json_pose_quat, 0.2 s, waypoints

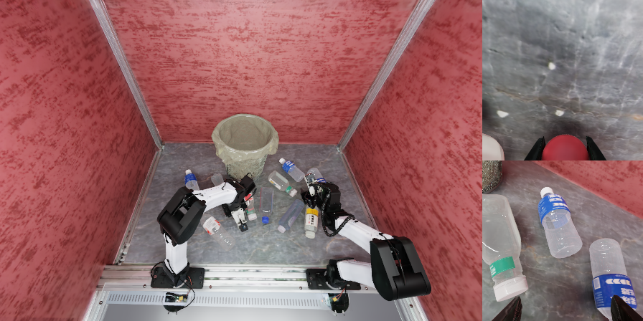R 360 -261 116, 87 9 -48, 29 -89 35, 68. L 273 96 31, 12 6 -99, -42 91 0, 29. Camera -126 68 903, 63 -1 -77, 1 -100 1
{"right": {"position": [0.360, -0.261, 0.116], "rotation": [0.077, 0.833, 0.219, 0.503], "gripper": 0.068}, "left": {"position": [0.273, 0.096, 0.031], "rotation": [0.067, -0.215, 0.974, 0.017], "gripper": 0.029}}

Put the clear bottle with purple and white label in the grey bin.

{"right": {"position": [0.355, -0.243, 0.120], "rotation": [0.083, 0.828, 0.297, 0.469]}, "left": {"position": [0.271, 0.097, 0.032], "rotation": [0.060, -0.207, 0.976, 0.018], "gripper": 0.000}}
